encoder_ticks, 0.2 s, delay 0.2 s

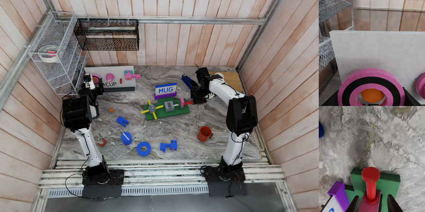R joints 13 112 88 -51 -9 92, 409 -186 83, 19 20 -96, -96 -18 -23, 38. L joints 15 122 52 68 13 -1, 533 406 127, 100 3 -3, 3 -100 1, 73. Camera -180 50 950, 54 -3 -84, -3 -100 2
2193,3325,3048,1467,1948,3096,38,2219,3437,2645,2827,2192,2034,73

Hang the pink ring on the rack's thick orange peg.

2193,3325,3048,1467,1948,3096,39,2214,3440,2655,2822,2187,2034,62
